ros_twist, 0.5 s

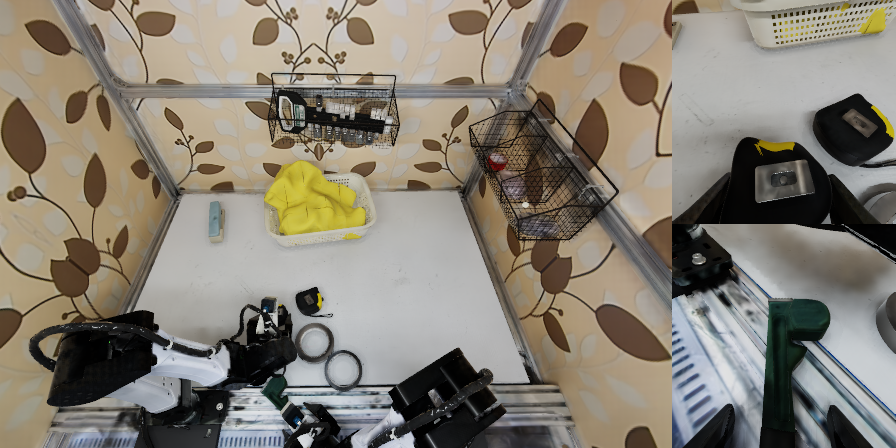R -28 35 23, 55 62 -56, 76 -65 3, 64. L 205 106 57, 88 -7 -47, -10 -99 -4, 64. Camera -125 -55 859, 63 0 -77, -1 -100 0

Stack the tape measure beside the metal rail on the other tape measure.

right_twist: {linear: {x: 0.000, y: 0.000, z: 0.000}, angular: {x: 0.00, y: 0.00, z: 0.00}}
right_gripper: {position: 0.064}
left_twist: {linear: {x: -0.016, y: -0.030, z: -0.004}, angular: {x: 0.02, y: 0.01, z: -0.07}}
left_gripper: {position: 0.024}
